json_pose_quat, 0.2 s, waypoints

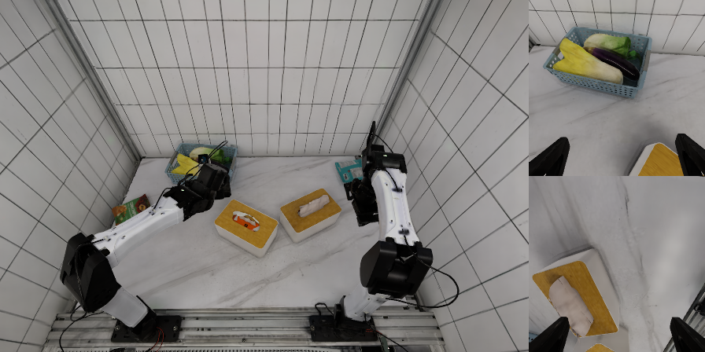R 296 -359 215, 9 -1 -100, -99 -14 -9, 93. L 405 129 221, 80 12 -58, 13 -99 -3, 93. Camera -131 -63 885, 65 0 -76, 0 -100 0
{"right": {"position": [0.296, -0.359, 0.215], "rotation": [0.026, -0.755, 0.654, -0.038], "gripper": 0.093}, "left": {"position": [0.405, 0.129, 0.221], "rotation": [0.040, -0.888, -0.051, -0.455], "gripper": 0.093}}

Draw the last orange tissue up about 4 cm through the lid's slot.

{"right": {"rotation": [0.027, -0.758, 0.650, -0.038]}, "left": {"position": [0.409, 0.128, 0.231], "rotation": [0.038, -0.880, -0.060, -0.469]}}
